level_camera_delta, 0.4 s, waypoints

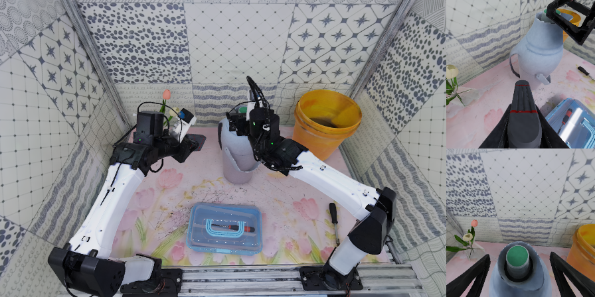R 82 490 562, -14 16 98, 99 2 14, 86. L -99 554 476, 53 57 63, 76 0 -64, 26. Camera 885, 0 77 63, 100 0 0

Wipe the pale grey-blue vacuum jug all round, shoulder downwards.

R494525522495498497501 L500500500500500500487
